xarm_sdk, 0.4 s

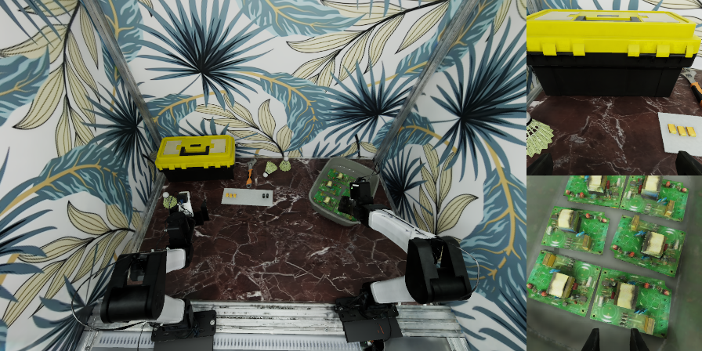R 362 -339 97, 61 -19 -77, -38 -92 -7, 24. L 393 299 133, 97 -2 -26, -2 -100 3, 91. Camera -93 67 887, 63 -6 -78, -9 -100 1
right.set_servo_cartesian([362.4, -339.5, 97.0, -175.1, -39.4, -25.3])
right.set_gripper_position(222)
left.set_servo_cartesian([393.4, 298.7, 133.1, 173.6, -75.0, 5.3])
left.set_gripper_position(850)

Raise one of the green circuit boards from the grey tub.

right.set_servo_cartesian([348.2, -366.0, 69.0, -177.3, -15.1, -35.9])
right.set_gripper_position(225)
